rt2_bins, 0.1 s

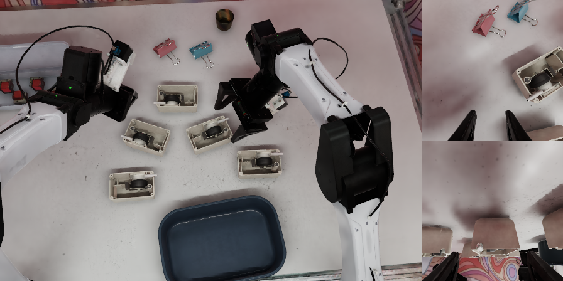R 386 -68 60, -24 51 -83, -91 -40 1, 77. L 446 155 73, 55 -33 -77, -47 -88 4, 32. Camera 10 -15 878, 38 -2 -93, 1 -100 2

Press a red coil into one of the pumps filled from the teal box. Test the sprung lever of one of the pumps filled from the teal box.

0 127 130 133 128 118 141 44 137 147 128 130 130 147 165
